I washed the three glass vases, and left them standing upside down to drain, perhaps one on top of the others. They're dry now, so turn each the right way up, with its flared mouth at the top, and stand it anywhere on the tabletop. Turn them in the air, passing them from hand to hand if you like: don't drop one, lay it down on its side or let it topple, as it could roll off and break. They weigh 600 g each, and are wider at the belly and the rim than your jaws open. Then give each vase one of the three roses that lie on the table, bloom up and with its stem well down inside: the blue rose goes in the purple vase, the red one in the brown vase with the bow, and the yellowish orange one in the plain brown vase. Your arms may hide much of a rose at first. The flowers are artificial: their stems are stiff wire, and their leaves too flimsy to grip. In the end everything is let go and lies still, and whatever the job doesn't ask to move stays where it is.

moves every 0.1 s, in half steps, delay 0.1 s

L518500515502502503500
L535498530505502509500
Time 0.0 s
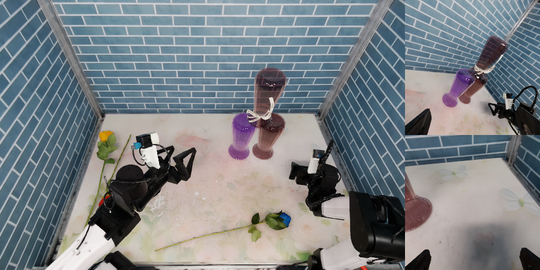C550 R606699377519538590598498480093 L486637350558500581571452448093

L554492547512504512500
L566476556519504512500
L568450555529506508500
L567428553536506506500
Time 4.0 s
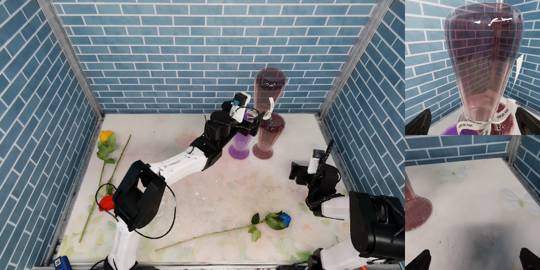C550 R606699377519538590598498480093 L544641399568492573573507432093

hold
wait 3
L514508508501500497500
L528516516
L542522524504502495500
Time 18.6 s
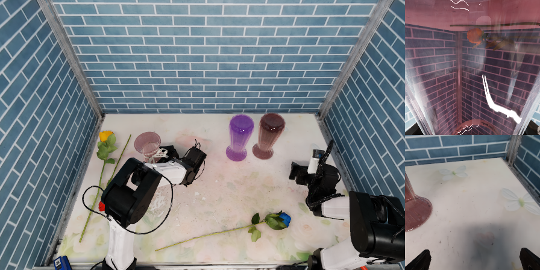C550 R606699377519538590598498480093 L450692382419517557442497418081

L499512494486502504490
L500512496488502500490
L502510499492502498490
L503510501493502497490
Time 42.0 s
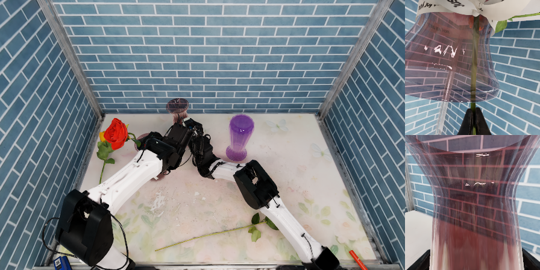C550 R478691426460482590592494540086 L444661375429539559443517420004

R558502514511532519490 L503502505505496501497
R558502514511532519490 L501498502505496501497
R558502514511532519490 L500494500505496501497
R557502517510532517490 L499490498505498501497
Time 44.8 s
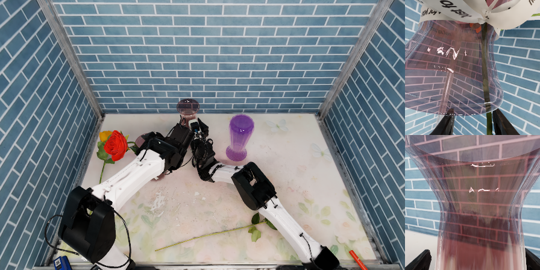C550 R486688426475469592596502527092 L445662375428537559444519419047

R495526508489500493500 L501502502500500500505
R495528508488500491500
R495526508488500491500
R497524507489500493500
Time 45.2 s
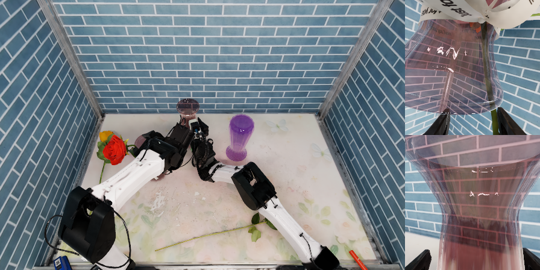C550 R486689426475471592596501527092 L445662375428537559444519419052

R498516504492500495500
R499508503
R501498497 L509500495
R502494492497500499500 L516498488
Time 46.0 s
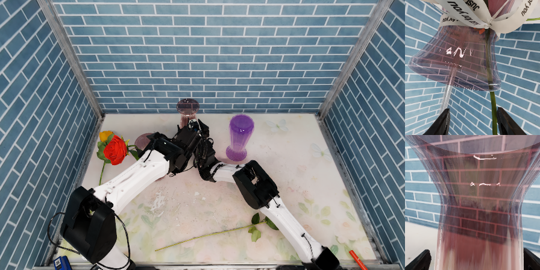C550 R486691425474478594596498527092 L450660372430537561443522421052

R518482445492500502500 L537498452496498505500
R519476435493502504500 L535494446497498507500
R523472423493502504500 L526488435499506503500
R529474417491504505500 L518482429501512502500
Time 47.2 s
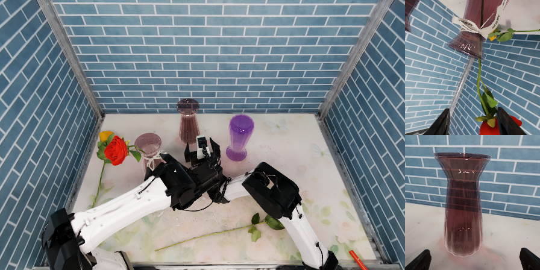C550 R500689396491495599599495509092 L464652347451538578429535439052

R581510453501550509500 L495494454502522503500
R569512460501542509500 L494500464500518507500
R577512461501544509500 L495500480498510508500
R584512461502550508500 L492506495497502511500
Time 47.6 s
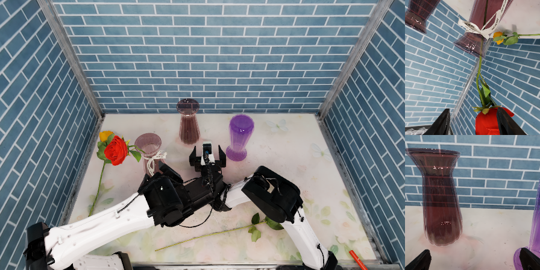C550 R507690392507495600600495493092 L464650342460537584425538447052

R572512468501540506500 L495512499495500515500
R575512473501542506500 L493512500495500515500
R578514478500540504500 L493512500495500515500
R576514479500540504500 L496510500496500512500
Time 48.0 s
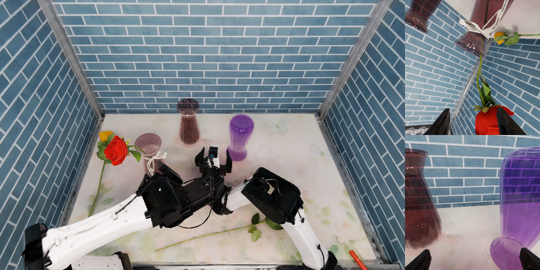C550 R517690388527495596596497473092 L464651341460537584424537447052

R573516489499536503500 L496506500498500508500
R563514497501530502500 L497502499
R559514501501526502500
R552516501500522500500
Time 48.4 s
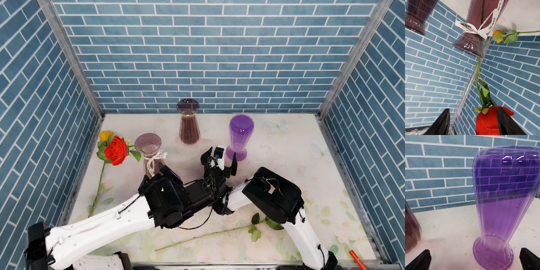C550 R525690387540495592592499460092 L464651341458536583423534447052

R544518499499520498500
R537520499496516498500
R534520498496516498500
R533522501495514496500
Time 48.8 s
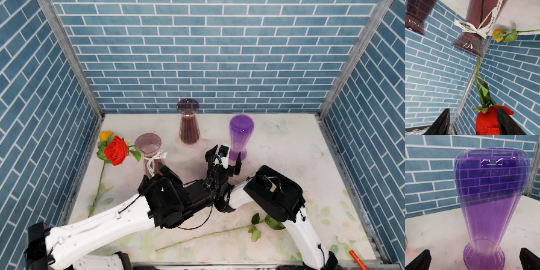C550 R529689388545494589589500455092 L464651341458536583422534447052

R533522501495514496500
R525520499496512498500
R520520498498510497500
R514520496498508497500
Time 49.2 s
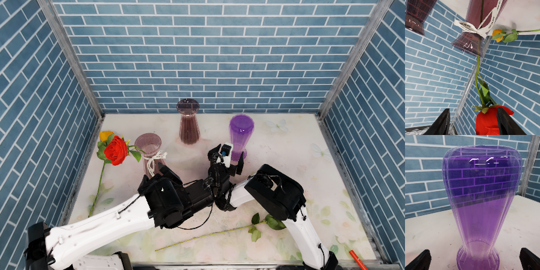C550 R531690389549495587587499451092 L464651341458536583422534447052

R511520495498506497500
R512520497496506498500
R512522497495506496500
R510522497495504496500
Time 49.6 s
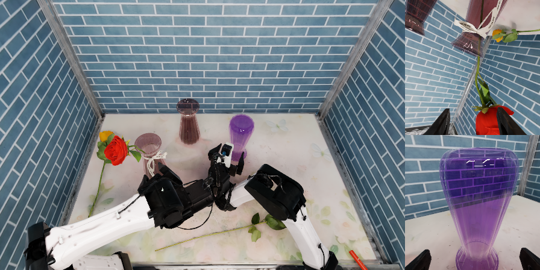C550 R532689389550494587587500450092 L464651341458536583422534447052

R508522498495504496500
R506520499
R503520498
R502520499
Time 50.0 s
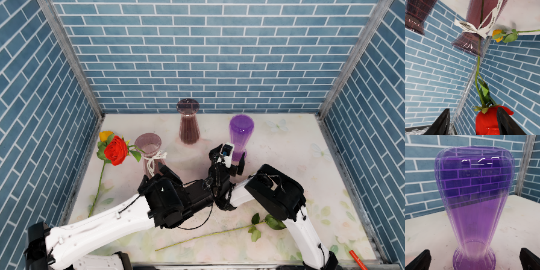C550 R533690388551495586586499449092 L464651341458536583423534446052

R500516500
R500510500
hold
hold
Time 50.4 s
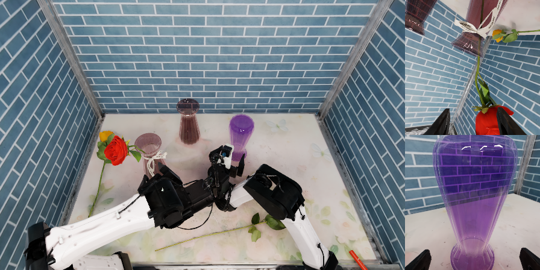C550 R533692388551495586586497449092 L464651341458536583423534446052

hold
R504506514504498500500
R509512527506498499500
R513516544510496497500
R510508552511494495500
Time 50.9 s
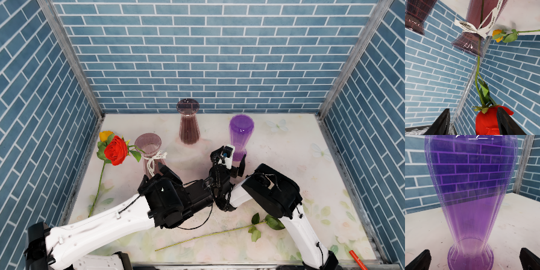C550 R535695390553495585585497447092 L464651341458536583423534446052

R506494552515492498500
R505486551515490498500
R502480546513490499500
R503478543512492497500
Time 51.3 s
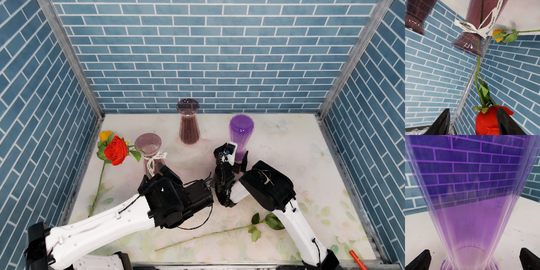C550 R539699398553490584585497447092 L464651341458536583423534446052

R499478538512492497500
R496482533510492497500
R494484520508492498500
R489482513506492499500
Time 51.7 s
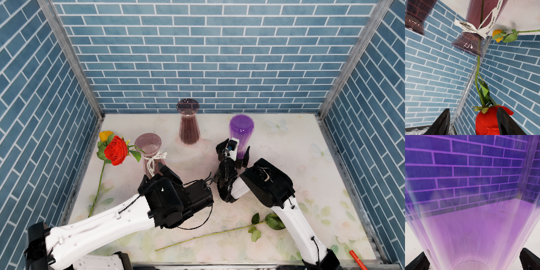C550 R541698403552488584585497447092 L464651341458536583423534446052

R486482508506492499500
R488482507506494499500
R488484507506494499500
R488484507507494500500
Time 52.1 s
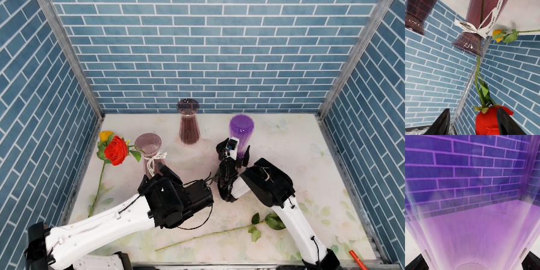C550 R541698404551487585585497448092 L464651341458536583423534446052

R491488505504496500500
R495492503
R498496501502498499468
R498498501500498500468
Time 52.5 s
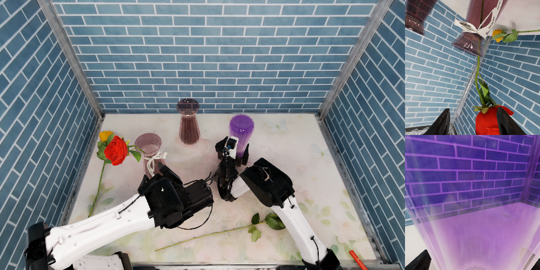C550 R540696404550485585586498449085 L464651341458536583423534446052

R498500501500498500482
R498500501500500500482
R498500501500500500482
R498478501
R498458501
R498436501
R498414501
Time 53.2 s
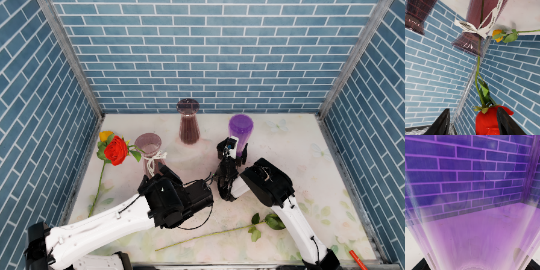C550 R540696404549485586586497450079 L464651341458536583423534446052

R499392498
R501374497506500506490
R503358493503500501490
R505344490501502495490
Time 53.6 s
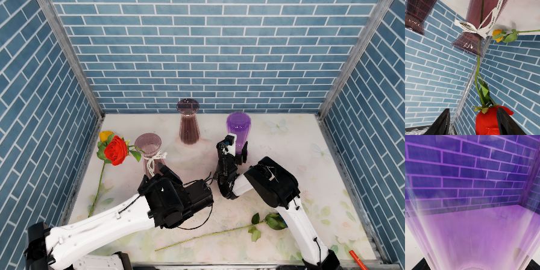C550 R539694405548491587586483451079 L464651341458536583423534446052

R504354491508502502490
R506366487505502497490
R510384482497502490490
R510398482499502494490
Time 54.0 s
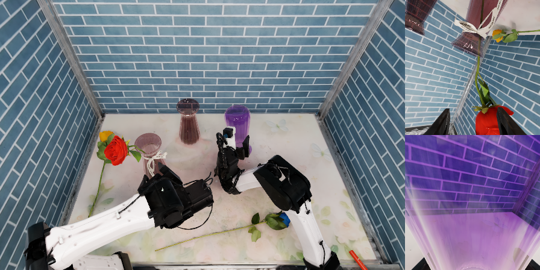C550 R539686404546494588583468454079 L464651341458536583423534446052

R509398488509502504490
R506396491521504515490
R508398493524504520490
R509396492528506523490
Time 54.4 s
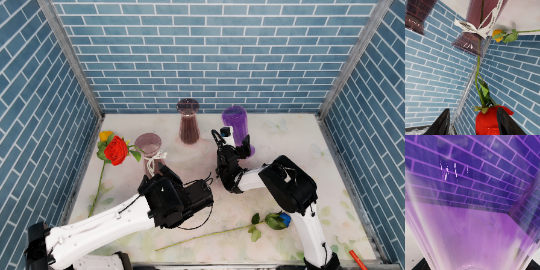C550 R539687404544497590580457459079 L464651341458536583423534446052

R509392492530506526490
R509394492530506526490
R509404492529506525490
R508426493524506520490
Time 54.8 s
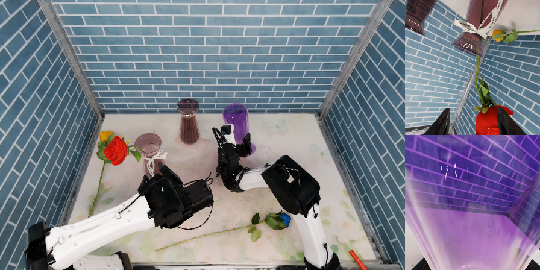C550 R540679403545494589582462456079 L464651341458536583423534446052

R504456495517504516490
R499484498507500508490
R492500502
R490504503
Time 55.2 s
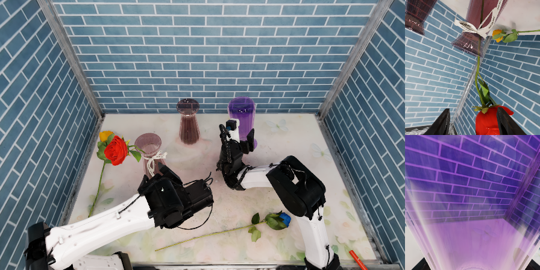C550 R542673402549491587582472450079 L464651341458536583423534446052

R490504503
R491504505
R493504504
R493504504
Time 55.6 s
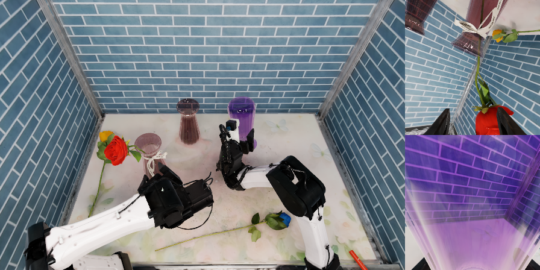C550 R541673402549491587582472451079 L464651341458536583423534446052

R493504504
R495504503
R497504502
R498504501
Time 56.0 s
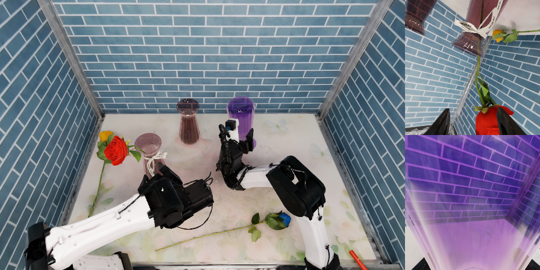C550 R540673403547491588583472452079 L464651341458536583423534446052

hold
hold
hold
hold
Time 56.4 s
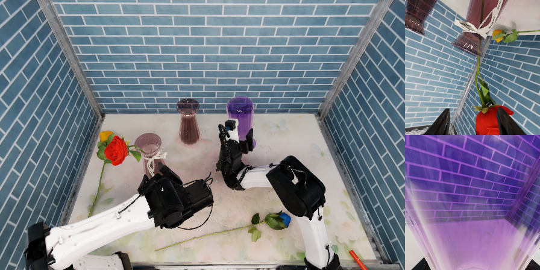C550 R540673403547491588583471452079 L464651341458536583423534446052

R504498495490502487490
R507492489478502476490
R512488481468502463490
R515480475465502458490
R519478470463502455490
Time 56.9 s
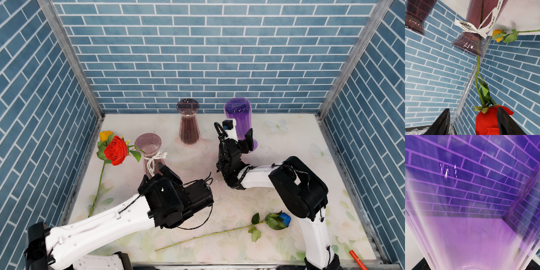C550 R540673402546495589580459456079 L464651341458536583423534446052

R523490468459504452490
R526506466457504449490
R530516465455506445490
R532516464455506445490
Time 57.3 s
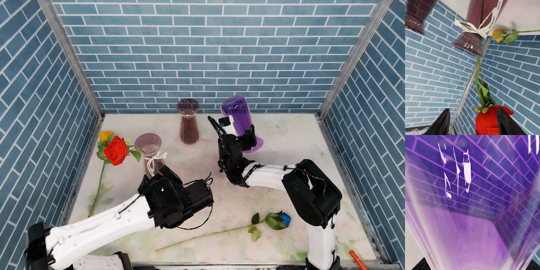C550 R540669400544500590571438466079 L464651341458536583423534446052

R534512460455506445490
R536506459458508446490
R538498458462508448490
R539494460462508448490
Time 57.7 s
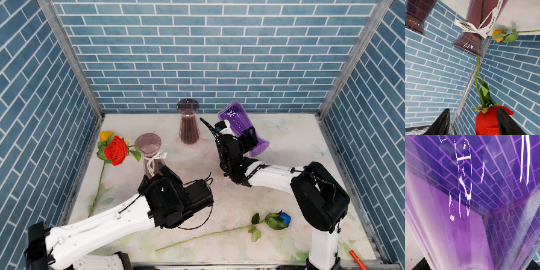C550 R541673396543511590551415486079 L464651341458536583423534446052

R541490459464510449490
R542484461466510448490
R542480461468510447490
R543478460470510446490
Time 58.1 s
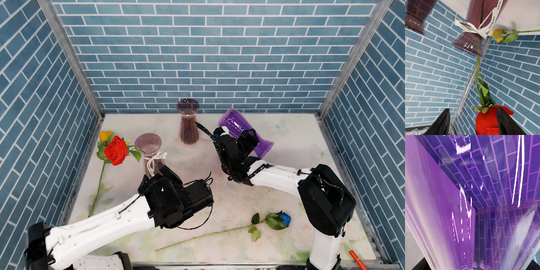C550 R543675392543519588532405505079 L464651341458536583423534446052

R545476459470512446490
R547474458470512443490
R551472457471512440490
R555472455472512438490
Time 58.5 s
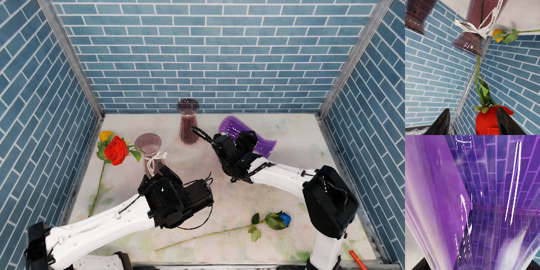C550 R544676388544526586512403523079 L464651341458536583423534446052

R558470453471512436490
R559468455472512435490
R559466455473512432490
R561466454474510429490
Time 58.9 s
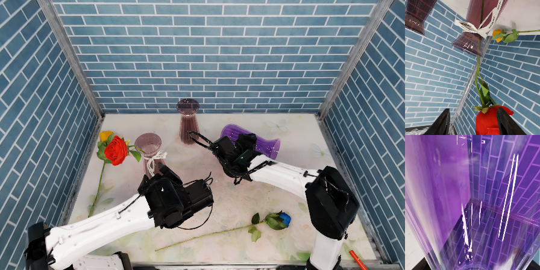C550 R546678384547533582494409540079 L464651341458536583423534446052

R561464454473510425490
R564466454474508422490
R565466456474506418490
R564468459473506416490
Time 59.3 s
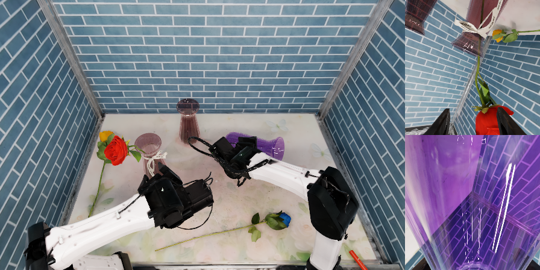C550 R549678380550537578479417552079 L464651341458536583423534446052

R564468459471504413490
R561468461471502410490
R559476462469500406490
R558484465464496402490
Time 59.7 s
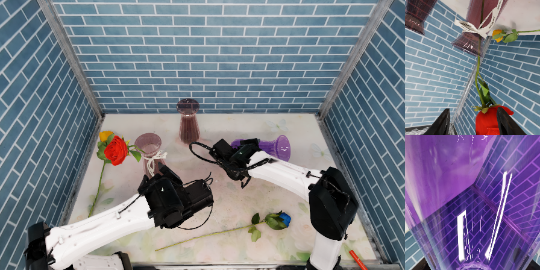C550 R553677375556539573464432564079 L464651341458536583423534446052

R556484466463494401490
R556482469462492399490
R554480470462490399490
R552484473461488397490
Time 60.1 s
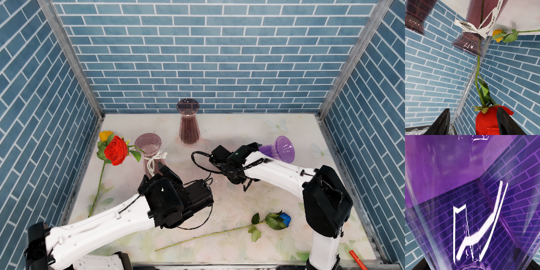C550 R557681370562539568451451572079 L464651341458536583423534446052

R549486477460484396490
R545492482464482398490
R543500486468480400490
R538510489471480410490
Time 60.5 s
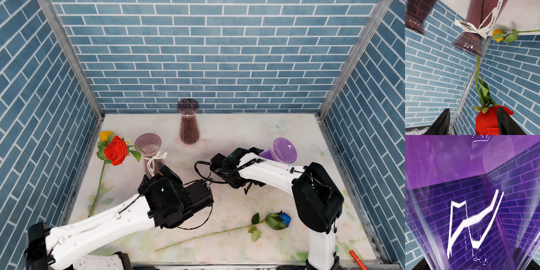C550 R560684367568535564444468577079 L464651341458536583423534446052

R532514490476480418490
R526500496480480428490
R522496498483478433490
R521492499484478435490
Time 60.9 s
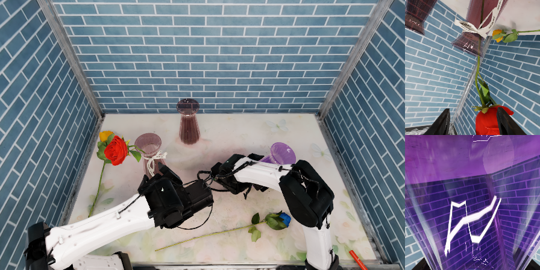C550 R563691366571532563442477578079 L464651341458536583423534446052

R521492499484478435490
R521492499481480434490
R522494498481480434490
R523498495480480435490
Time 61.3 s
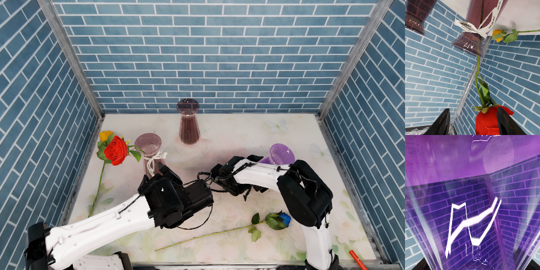C550 R562693367571530564440476577079 L464651341458536583423534446052

R522504494479482438490
R524510493477484439490
R523512491475486440490
R524510490475486443490
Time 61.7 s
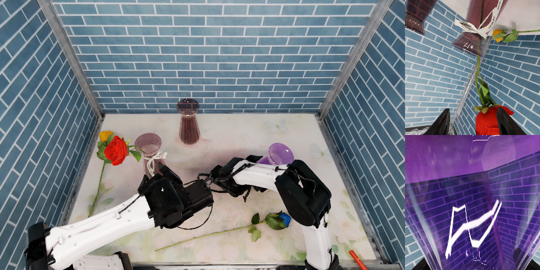C550 R562693368570526566438476575079 L464651341458536583423534446052

R525510487474488446490
R527510486472488447490
R527510486472490447490
R527510486473490448490
